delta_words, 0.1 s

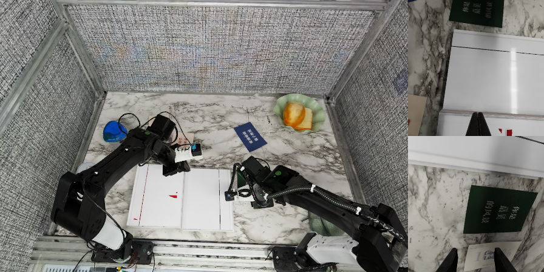R 180 836 315, -2 97 25, -12 -26 96, 38. L -62 792 392, 57 82 -2, 7 -7 -100, 0. Camera 933, 0 83 56, 100 0 0

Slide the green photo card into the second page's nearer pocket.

R left 3 down 9 away 2 tipnear 1 cw 4 open 2 L right 45 down 5 away 24 tipaway 2 tipright 1
